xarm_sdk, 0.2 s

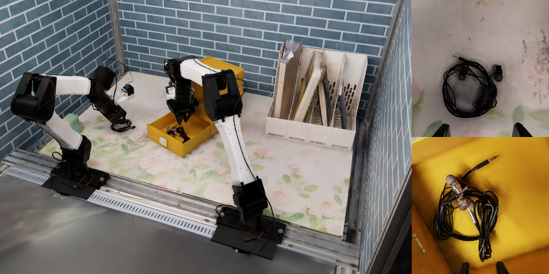R 306 53 101, 10 12 -99, 78 -63 0, 23. L 264 305 80, 53 -2 -85, -39 -89 -22, 52. Camera -777 -466 919, 75 29 -60, 36 -93 0
right.set_servo_cartesian([306.4, 52.8, 101.3, 179.8, -8.7, 51.3])
right.set_gripper_position(216)
left.set_servo_cartesian([263.9, 305.3, 80.2, -165.4, -28.7, -30.8])
left.set_gripper_position(491)

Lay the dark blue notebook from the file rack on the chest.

right.set_servo_cartesian([306.3, 52.8, 108.5, 179.8, -9.3, 51.3])
left.set_servo_cartesian([264.1, 305.3, 80.3, -165.4, -28.7, -30.8])
left.set_gripper_position(502)
